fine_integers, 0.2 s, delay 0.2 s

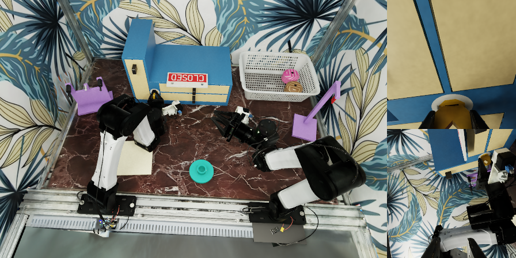R 285 -69 188, 53 85 5, -19 18 -97, 26. L 454 187 82, 98 20 0, -3 14 -99, 32. Camera -173 6 848, 52 0 -86, 4 -100 2
28538,-6924,18770,-13994,6003,-2385,2583,45377,18743,8250,-12029,11319,-9493,3156

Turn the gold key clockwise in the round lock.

28538,-6928,18772,-13987,5999,-2390,2580,45534,18275,8107,-12685,11068,-10659,4552
